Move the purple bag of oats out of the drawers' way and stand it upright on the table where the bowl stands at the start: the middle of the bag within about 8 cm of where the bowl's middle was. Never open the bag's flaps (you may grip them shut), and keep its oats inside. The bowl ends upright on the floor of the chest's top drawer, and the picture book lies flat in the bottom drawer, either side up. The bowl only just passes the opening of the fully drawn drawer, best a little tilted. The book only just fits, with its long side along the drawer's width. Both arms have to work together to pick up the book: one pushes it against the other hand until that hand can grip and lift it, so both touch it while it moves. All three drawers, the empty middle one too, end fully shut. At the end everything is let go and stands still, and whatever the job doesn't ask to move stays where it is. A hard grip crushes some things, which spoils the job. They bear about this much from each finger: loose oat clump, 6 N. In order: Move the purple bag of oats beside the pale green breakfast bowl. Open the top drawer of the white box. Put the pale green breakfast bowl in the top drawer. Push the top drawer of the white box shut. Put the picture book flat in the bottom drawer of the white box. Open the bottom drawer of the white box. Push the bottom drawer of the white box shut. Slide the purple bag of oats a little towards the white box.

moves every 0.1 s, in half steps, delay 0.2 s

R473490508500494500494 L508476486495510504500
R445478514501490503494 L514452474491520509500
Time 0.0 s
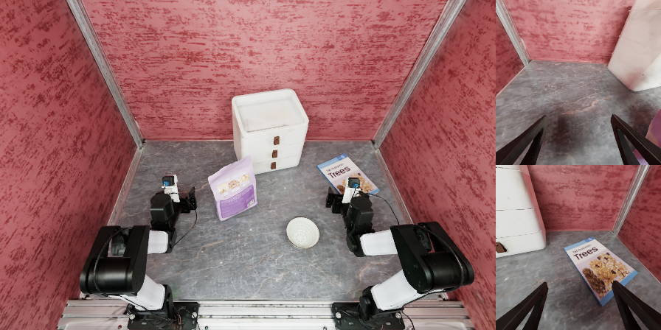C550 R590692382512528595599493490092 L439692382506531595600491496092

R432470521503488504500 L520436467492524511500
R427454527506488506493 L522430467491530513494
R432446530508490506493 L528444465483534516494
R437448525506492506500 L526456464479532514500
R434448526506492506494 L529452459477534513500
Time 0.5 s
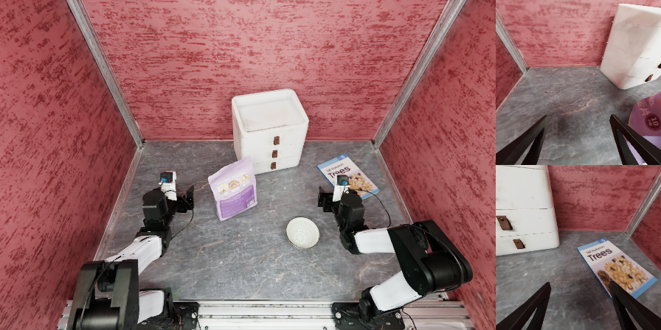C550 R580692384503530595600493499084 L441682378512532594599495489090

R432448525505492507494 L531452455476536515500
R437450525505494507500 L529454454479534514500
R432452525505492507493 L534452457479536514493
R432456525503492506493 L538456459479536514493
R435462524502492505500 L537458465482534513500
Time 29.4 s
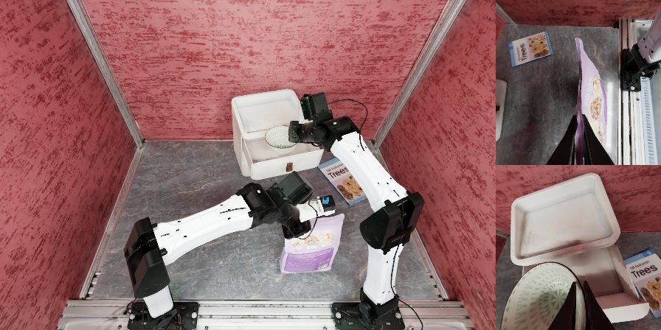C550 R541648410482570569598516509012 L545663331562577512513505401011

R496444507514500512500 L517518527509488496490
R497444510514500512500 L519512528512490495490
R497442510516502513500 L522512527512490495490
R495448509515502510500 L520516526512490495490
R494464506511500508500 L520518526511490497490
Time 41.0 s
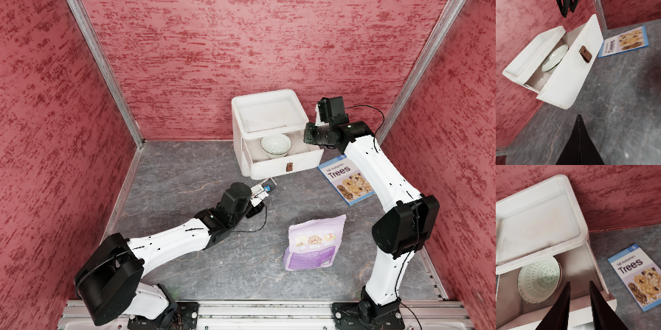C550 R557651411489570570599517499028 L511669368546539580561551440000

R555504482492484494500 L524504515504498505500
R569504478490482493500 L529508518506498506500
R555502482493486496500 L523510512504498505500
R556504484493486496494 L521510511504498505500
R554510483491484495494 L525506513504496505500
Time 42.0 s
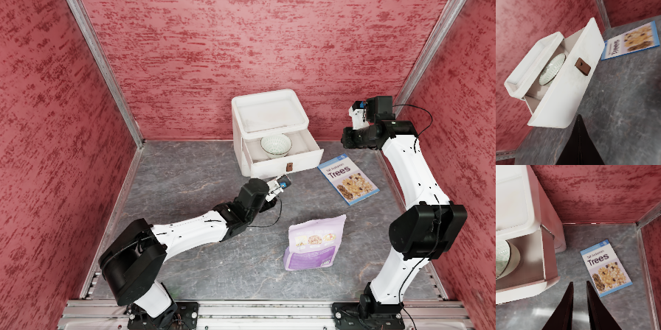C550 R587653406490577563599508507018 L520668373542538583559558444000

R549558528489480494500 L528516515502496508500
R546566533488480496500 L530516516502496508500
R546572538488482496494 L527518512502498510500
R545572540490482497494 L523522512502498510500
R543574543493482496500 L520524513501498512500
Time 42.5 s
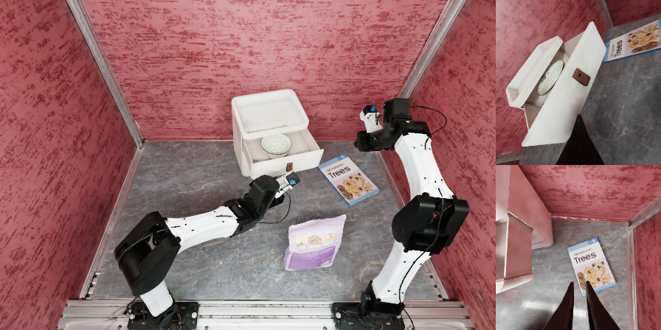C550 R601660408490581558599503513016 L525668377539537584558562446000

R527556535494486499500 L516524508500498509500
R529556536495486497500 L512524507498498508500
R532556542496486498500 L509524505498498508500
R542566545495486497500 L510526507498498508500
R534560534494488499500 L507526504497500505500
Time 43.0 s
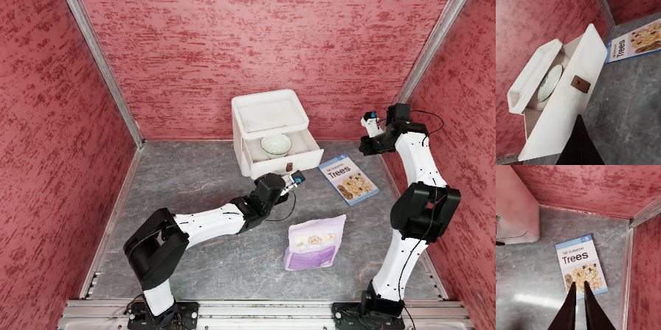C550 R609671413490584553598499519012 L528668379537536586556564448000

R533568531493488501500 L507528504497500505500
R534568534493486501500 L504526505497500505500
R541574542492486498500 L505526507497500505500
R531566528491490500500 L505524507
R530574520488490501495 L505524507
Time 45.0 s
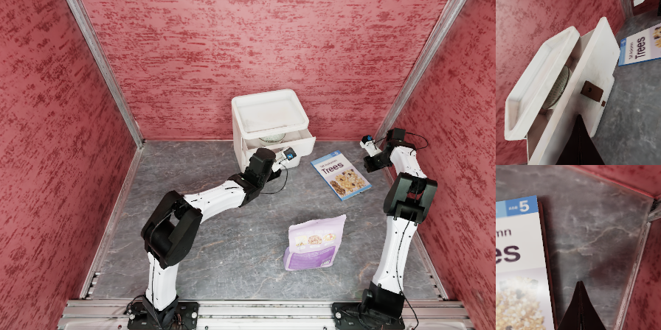C550 R633713427493589545594491532000 L523667404535535587556566450000

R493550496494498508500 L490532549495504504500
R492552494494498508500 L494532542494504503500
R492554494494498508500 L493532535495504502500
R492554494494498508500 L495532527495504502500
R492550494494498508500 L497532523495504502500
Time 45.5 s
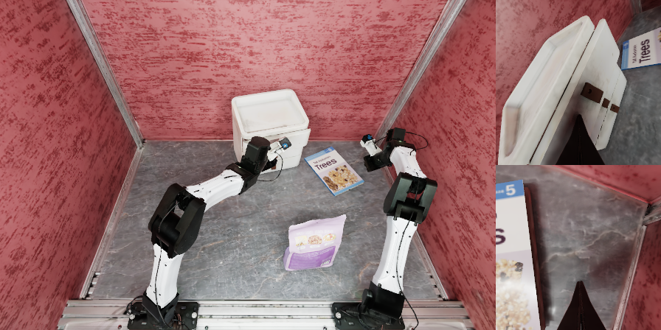C550 R633713428494588547594490532000 L521667413535535587556566450000

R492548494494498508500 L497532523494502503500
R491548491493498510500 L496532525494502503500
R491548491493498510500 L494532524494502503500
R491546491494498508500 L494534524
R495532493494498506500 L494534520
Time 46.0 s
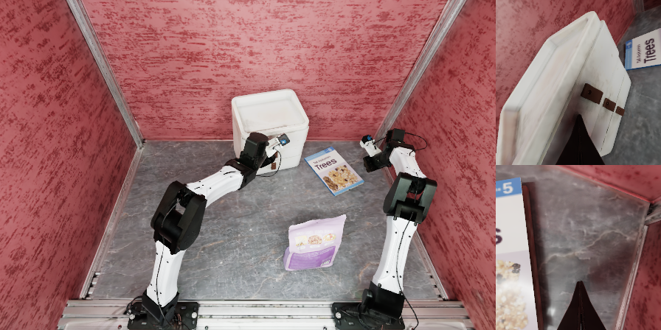C550 R633715429493588547594490532000 L520667418536536586555566449000

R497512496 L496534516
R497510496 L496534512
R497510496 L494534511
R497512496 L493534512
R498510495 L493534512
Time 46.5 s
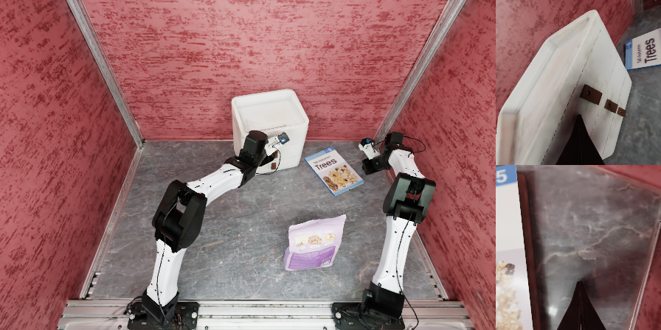C550 R632718428490588546594493533000 L520667419537536585555566448000

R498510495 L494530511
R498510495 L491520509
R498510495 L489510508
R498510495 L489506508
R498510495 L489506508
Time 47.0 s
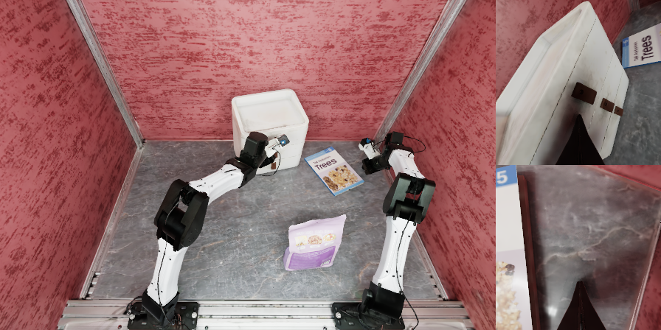C550 R632718428490588546594494533000 L521670419538538584553565446000

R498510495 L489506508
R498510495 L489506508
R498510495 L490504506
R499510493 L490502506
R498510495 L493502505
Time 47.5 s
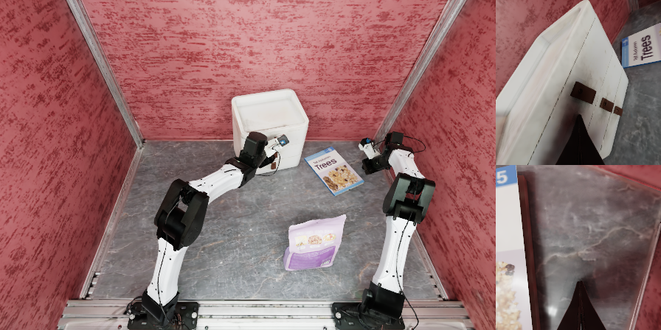C550 R632718428490588546594494533000 L521671420539539584553565445000

R498510495 L493500505
R503490495 L493500505
R508468498 L494500503
R508450502500500500500 L494498503
R509432505 L495498502
R483432523511500501500 L495498502
R460436545520502501500 L496498503
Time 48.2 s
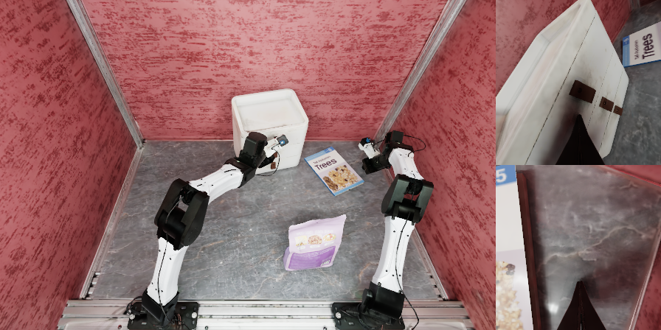C550 R632718428489590543594496534000 L520671420538539584553565446000

R443450551520502504500 L496498503
R429450566525502504500 L496498503
R424446575529500504500 L497498501
R431448574529502504500
R456452561527504505500
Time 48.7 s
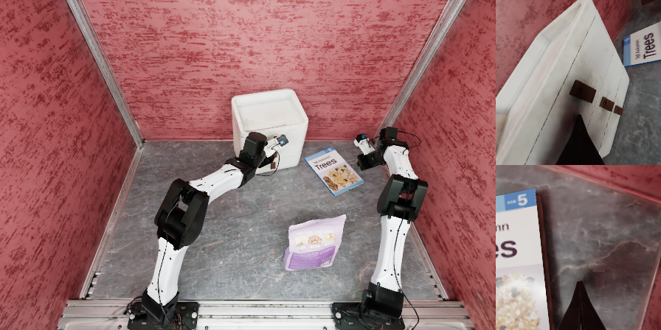C550 R625715433487588545594496534000 L520671420538539584554565446000

R477468547522506505500
R490476540521506502500
R497476535520504501500
R499484527515504501500
R502478526516504500500
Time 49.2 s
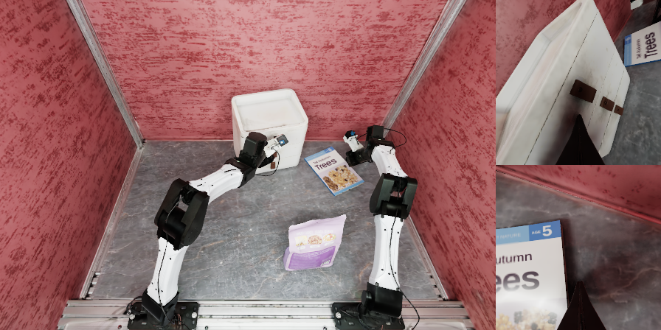C550 R616717439485585551594496534000 L520671420537539584554565447000

R501484523513502500500
R500488518511502501500
R501492512509502500500
R500498509506502501500
R501504507504504500500
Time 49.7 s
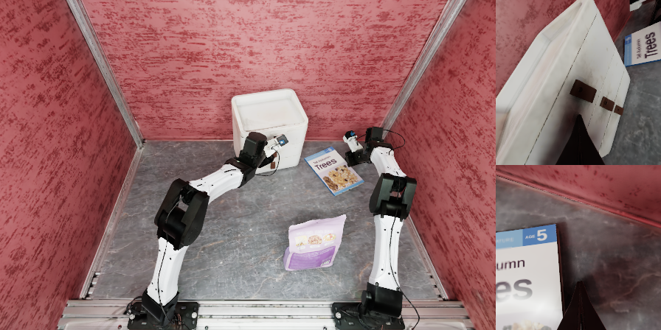C550 R616718442485583554594495534000 L520671420537539584554565447000

R500508500
R500508500
R502508496
R502508492
R502508492
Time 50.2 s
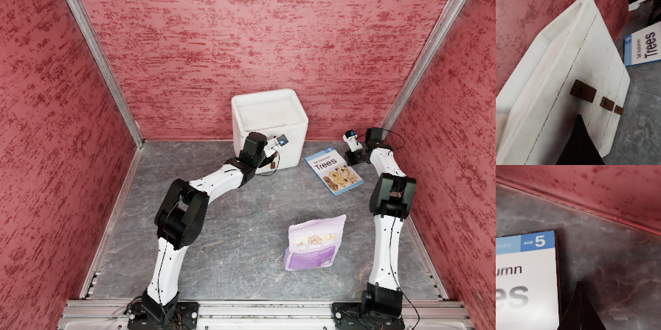C550 R616718444485580558594493534000 L520671420537539584554565447000

R503508490
R504508488496504500500
R502508488494504499500
R502508488494504499500
R503508486493504501500
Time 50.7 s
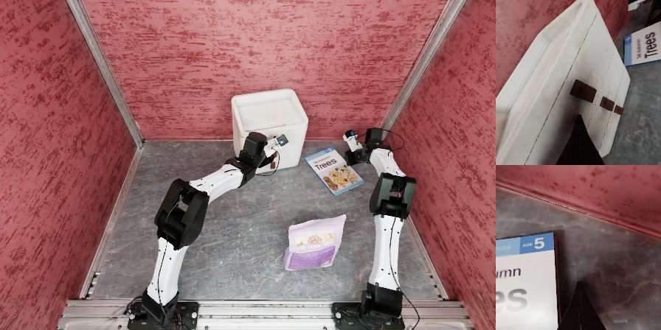C550 R616718444485579559594493533000 L520671420537539584554565447000

R503508486493504501500
R496504486494502499500 L503502470
R488500489 L505504439
R485496490 L506504420499502502500
R477496483492502498500 L535492417498516508514
R467498476488502498500 L557478426499530511507
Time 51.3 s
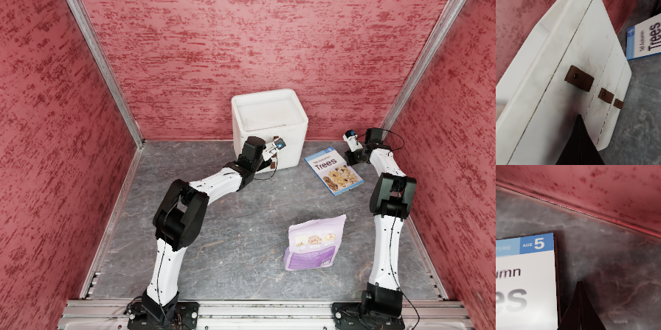C550 R616718444485579559594493533000 L515676418532541586554566448000

R461498466486502497500 L575488431497542519507
R455496460483502498500 L574514433489548528500
R455496453480504499500 L574534433484554534508
R458496451479504498500 L578538430480558537505
R463496446479506498500 L584538431480560537508
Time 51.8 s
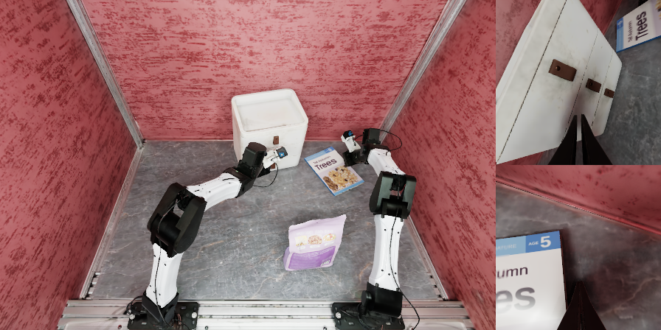C550 R614718443487580558594492532000 L517678411533545583544571445010

R462496444476506499500 L587546431479560539506
R461496441476506499500 L586566428476560541508
R459494440476506499500 L582578423473560542506
R457494436477504501500 L576578420471560541508
R457494436479504500500 L573574419471560541506
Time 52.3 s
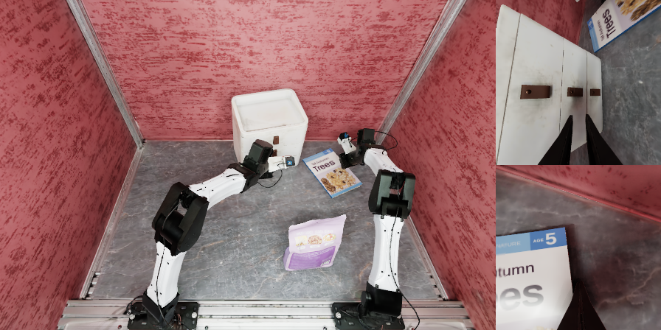C550 R610718438492584553595491529000 L524681408539557573515574434023

R458494439483502502500 L574568417472560540508
R458494439486502501500 L573568414472560540506
R457494445489500503500 L570570410471558541508
R456494447489500503500 L565572408469558540505
R456494454490500502500 L560570408468556539508
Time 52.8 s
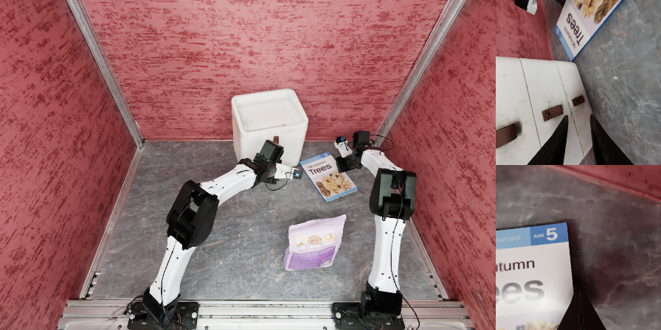C550 R605718431493587549596491528000 L531690404538571559482568429035

R451494456487498502500 L552564410470552536506
R448494457485496503500 L545558411470546531500
R449496459486494506500 L536546415473538522500
R446496460485494508500 L534542419475534518505
R445496459485492508500 L534538423475532516505
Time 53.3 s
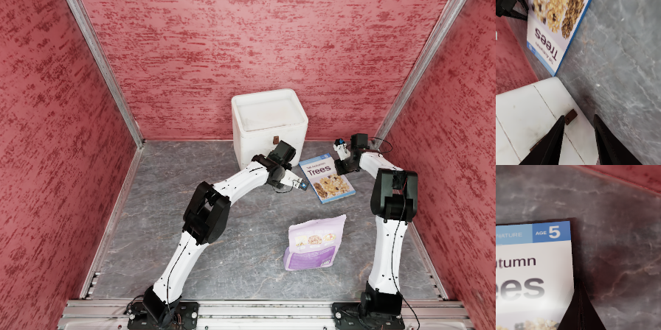C550 R604718428497587549596489526000 L537698400533582546455557431044

R443496458483492507500 L539536426476532515500
R441496457482492509500 L539536426475530516500
R439496456482490509500 L537538422474530515500
R438496456481490510500 L534538423474530515500
R437496457483490511500 L527534424476526512500
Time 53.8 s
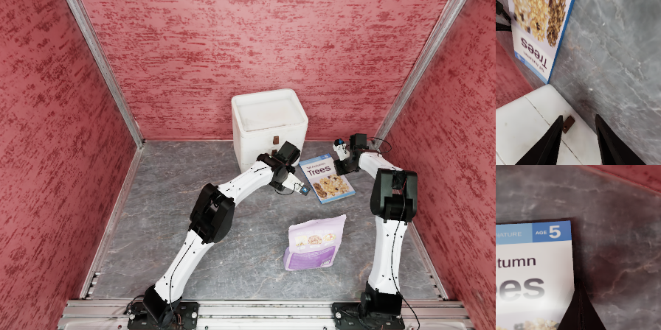C550 R604718427499587549596487525000 L538700398529586542446551433049

R438496458483490511500 L523530426476522510500
R438496458483490511500 L524524429478520507500
R439496461483490511500 L527522433479518505500
R439496461484490512500 L530520435480518503500
R439496461484490512500 L529520436480518503500
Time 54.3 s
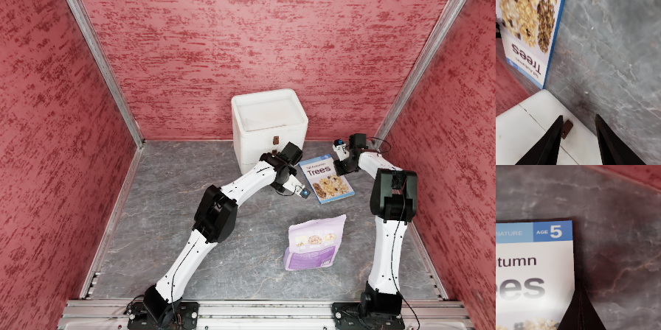C550 R604718426499588548596487525000 L539702396527589538440546434049

R439496461484490512500 L526518442481516501500
R439496461484490512500 L515516456484512500500
R439496461484490512500 L501510476488506501500
R439496461485490510500 L496506491494502499500
R441496462485490510500 L496502498
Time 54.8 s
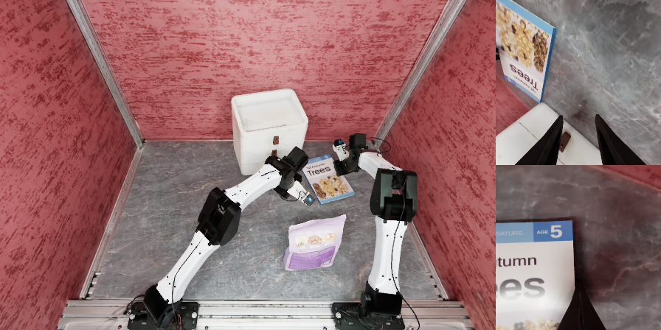C550 R604718426499588547596487525000 L544704389528591529434541436049

R441496462485490510500
R440496464484490512500 L496502503
R440496464484490512500 L495502504
R440496464484490512500 L495500504
R440496464484490512500 L497498505
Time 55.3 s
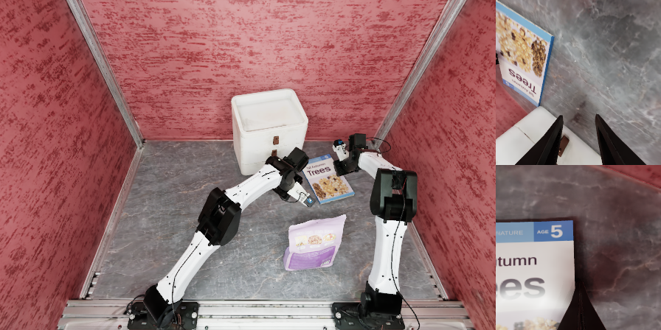C550 R604718426499588547596487525000 L544705387529592527434539436049

R440496464484490512500 L499496506
R440496464484490512500 L500496504
R440496464485490510500 L500496504
R440496464485490510500 L499496502
R440496464484490512500 L499496502
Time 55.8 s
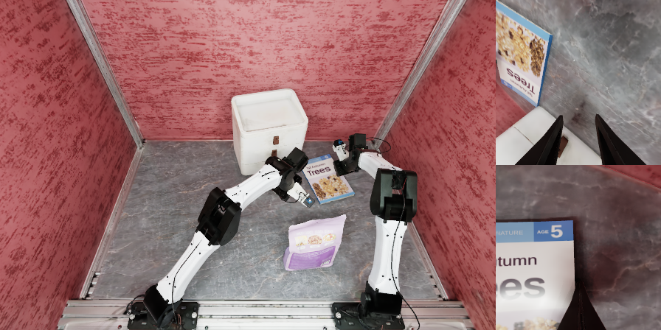C550 R604718426499588547596487526000 L544705387528592527434539436049

R440496464484490512500 L499496502
R440496464484490512500 L501492503
R440496464484490512500 L501492503
R440496464484490512500 L499492502
R462494478489498512500 L501492503
R484492492491506513500 L499492502
R504488505494512515500 L501492503
R525484522500516513500 L499492502
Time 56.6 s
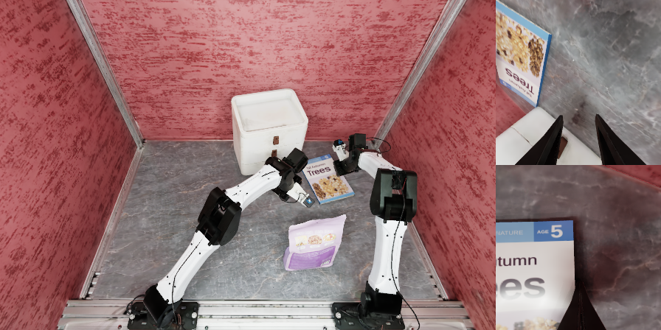C550 R604718426499589546596488525000 L543706387528592527434539436049

R519464537506514514500 L501492503
R509446550510512515500 L501494503
R490432558514506516500 L502494501
R469418563519502519500 L502494501
R440420558521498520500 L502494501
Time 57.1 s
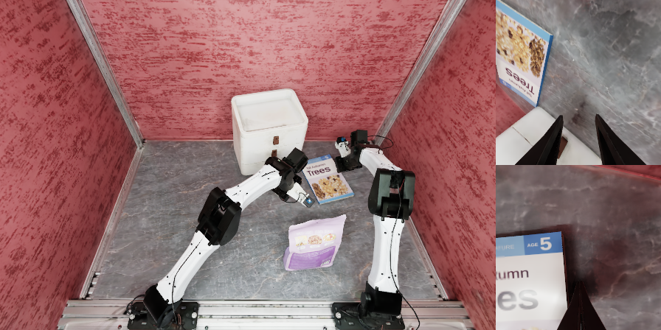C550 R605718430496590544598495519000 L543706387528592527434539436049

R423430552523496521500 L502494501
R428442541518494517500 L500494500
R418450543520492517500 L500496500
R417448549525494518500
R433442548526496516500
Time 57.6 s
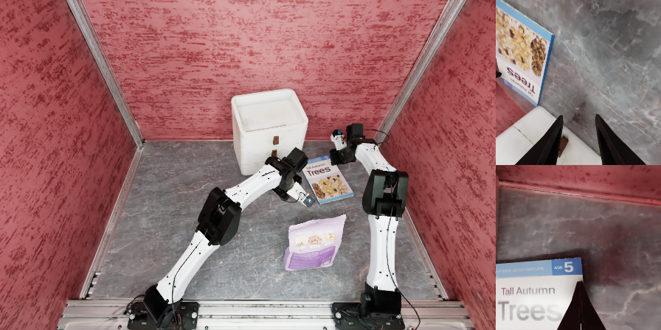C550 R596714436487587547598504520000 L543705388528592527434539436049

R428438555527496517500
R420438557528494519500
R432438555527496517500
R438446553526496514500
R446454551526496514500
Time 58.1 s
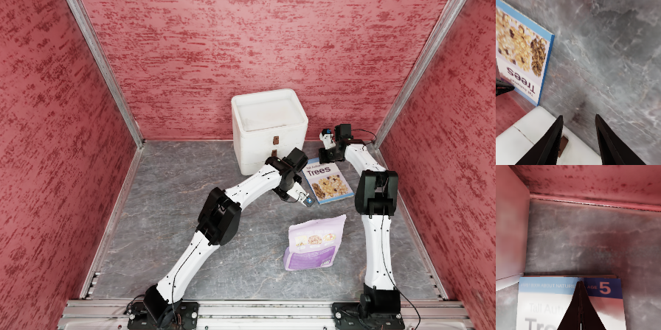C550 R583715440478584550597512523000 L543705388528592527434539436049

R461474547524498510500
R474492541522498509500
R482496534519498508500
R488500523515500506500
R492498507508500502500
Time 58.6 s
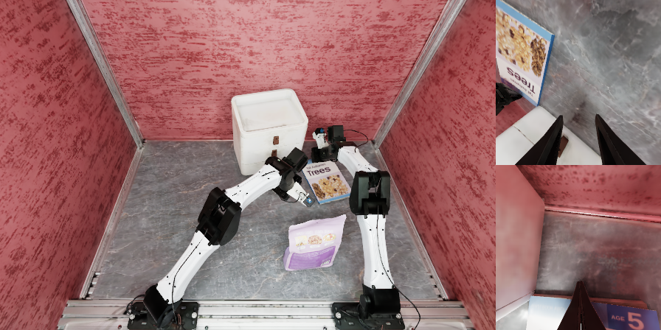C550 R576717445473579555595515526000 L543705388529592527434539436049

R496498495504500502500
R501496476494500499500
R505496460488498498500
R511496440480498496500
R514494426473498495500
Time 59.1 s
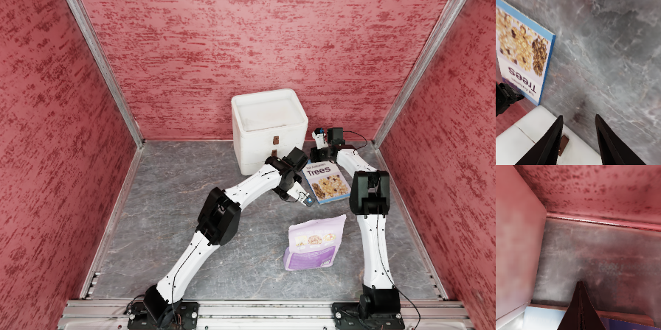C550 R575718447472575560595514527000 L544705388529592528434540436049

R516494414468496492500
R519496408465496493500
R524496408468496492500
R525496411472498494500
R525496414476500494500
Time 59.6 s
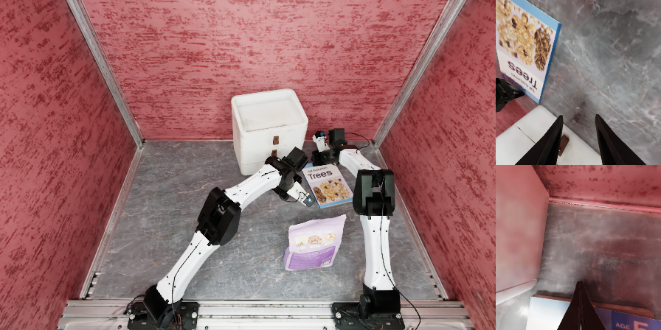C550 R576718439472580553595514529000 L544705388529592528434540436049

R525498418480500496500
R523498435482502495500
R519498451484502496500
R516474470488504493500
R517450477487506491500
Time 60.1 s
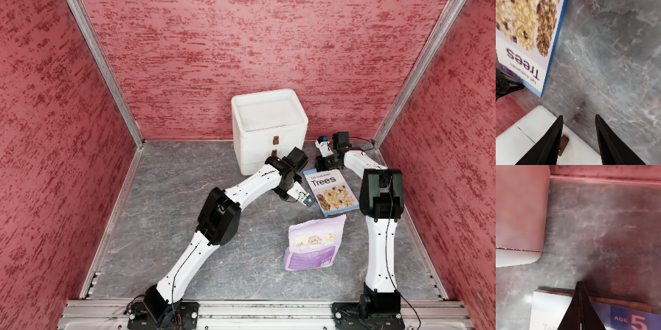C550 R578717430472584547595515529000 L543705388529592528434540436049

R542442468482508486500
R564434464483508482500
R585442459487508477500
R599446458490508476500
R607450453491508475500
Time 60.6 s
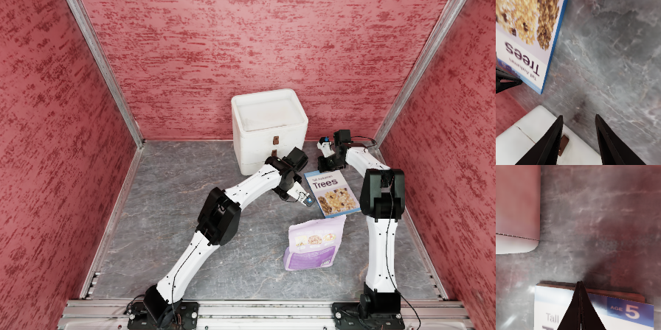C550 R582716425476589538596515526000 L543705388529592528434540436049

R589450461494506477500
R587452460494506477500
R586452457495504475500
R595452453493504474500
R585452459494504477500
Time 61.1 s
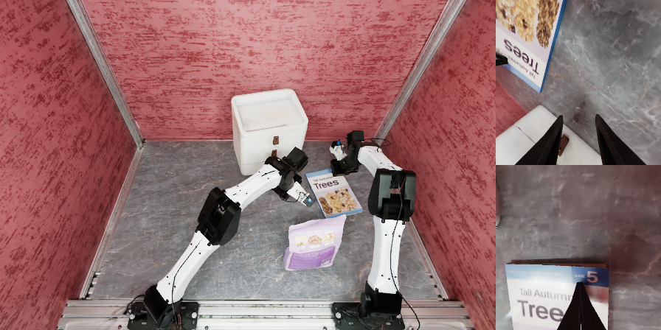C550 R596716417485594530597508521000 L543705388529592528434540436049

R582460464496504478500
R571466468498504478500
R567470468498504478500
R558482476499504481500
R541484490503502486500
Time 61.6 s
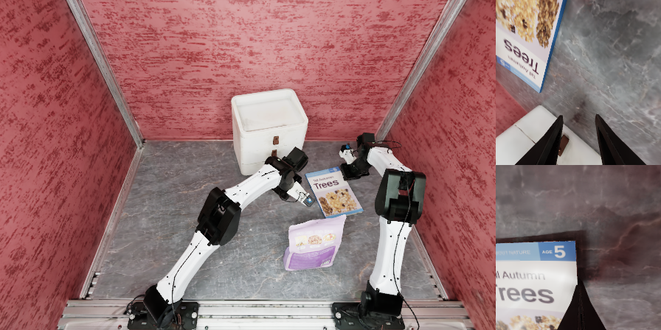C550 R607717411494597524598502520000 L543705388529592528434540436049

R525482504508500489500
R520488506507500490500
R520488506507500490500
R520494506507500490500
R518500505507500490500
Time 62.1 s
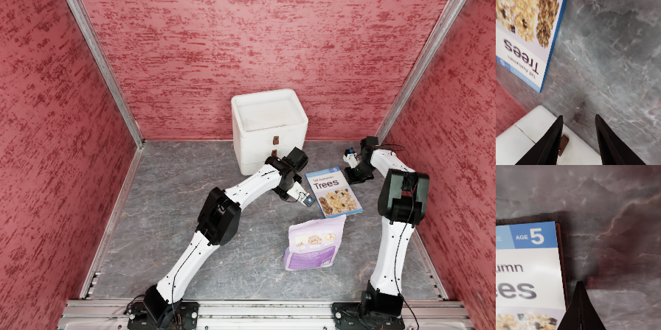C550 R611718408497598521598499519000 L543705388529592528434540436049

R520506506506502492500
R520512506505502491500
R518512505505502491500
R518512505505502491500
R518512505505502491500
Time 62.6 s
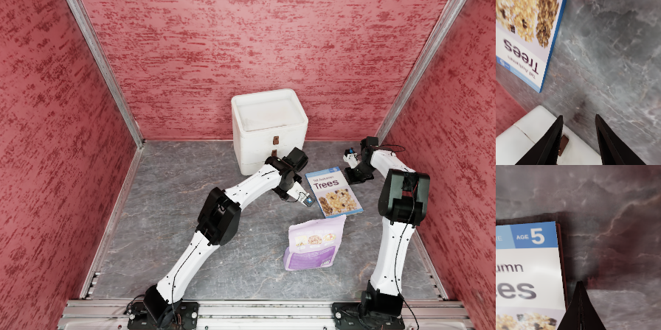C550 R611718408497597523598499519000 L543705388529592527434540436049

R518512505502502492500
R518512505502502492500
R518512505502502492500
R518510505502502492500
R518510505502502492500
R518510505502502492500
R518512505502502492500
R500504500499504493500 L515522485500504500500
R480496494495504493500 L528542469500510500500
R471496491493502492500 L531556476502510501500
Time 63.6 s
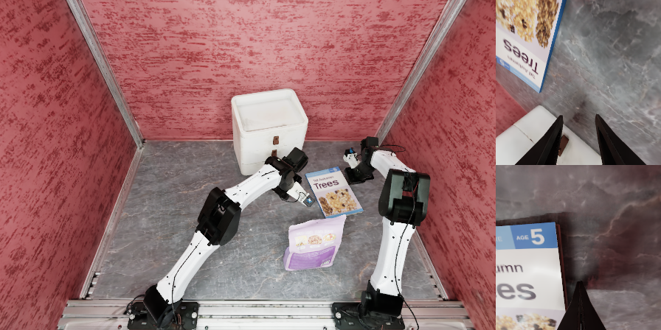C550 R611718408497597523598498519000 L543705388528592527434539436049

R465498488491500491500 L533550488505508496500
R456496488492494494500 L535528503508506493500
R448496488492490498500 L526528507506502494500
R444496486491486500500 L520526506505502496500
R445496484490484502500 L516532504
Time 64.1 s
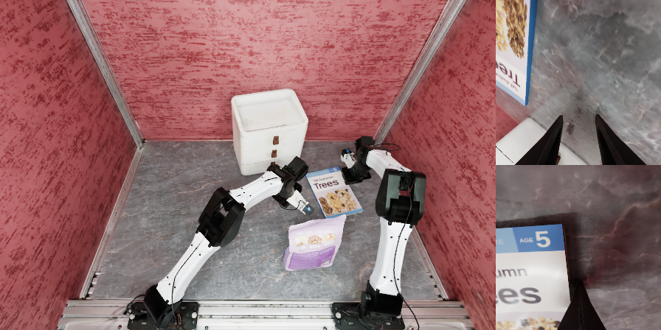C550 R609718408503598522598493519000 L544714384528593525432537437049

R441494482490482502500 L513534500
R438494481489480503500 L512528499
R436494480489480503500 L513524500
R436492480491478504500 L513524498
R438492481491478504500 L511522497
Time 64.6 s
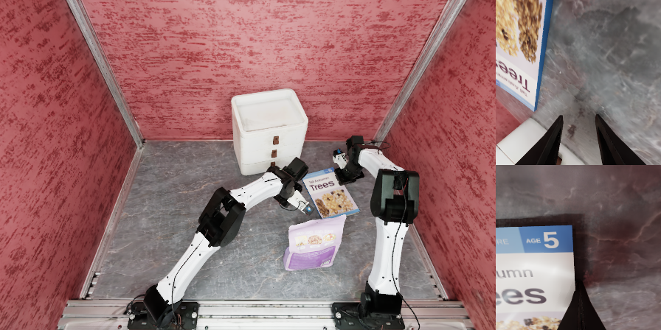C550 R602718407504598519596491526000 L545715385529592527432540438049

R438490481491478504500 L511520497
R436492480491480504500 L509518496
R434492479491480504500 L509520496
R434492479491480504500 L509520496
R436492480491482504500 L509520496
